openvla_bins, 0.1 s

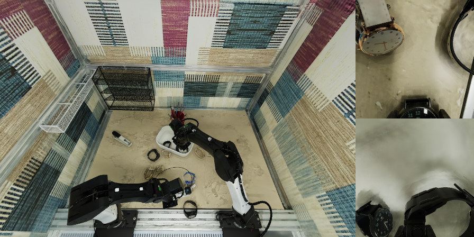R 10 171 925, -13 46 88, 70 67 -24, 20. L -21 427 777, 30 56 77, 17 76 -62, 38. Camera 894, 2 -62 -78

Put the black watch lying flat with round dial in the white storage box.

128 128 128 128 128 128 90 128 128 128 128 128 128 0
